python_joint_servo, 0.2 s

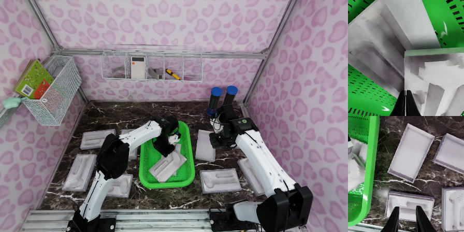R joints 9 76 73 -68 0 0, 281 -252 208, 32 5 -95, 17 -98 1, 22. L joints -42 135 114 -71 9 5, 313 -16 47, -13 -9 -99, -72 -67 16, 2. Camera -109 -32 876, 64 -4 -77, -5 -100 1
right.servo_j([0.164, 1.328, 1.277, -1.180, -0.006, -0.006])
right.gripper.move(0.022)
left.servo_j([-0.737, 2.358, 1.996, -1.244, 0.151, 0.089])
left.gripper.move(0.002)

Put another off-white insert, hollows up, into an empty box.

right.gripper.move(0.023)
left.servo_j([-0.737, 2.358, 1.996, -1.244, 0.154, 0.089])
left.gripper.move(0.000)
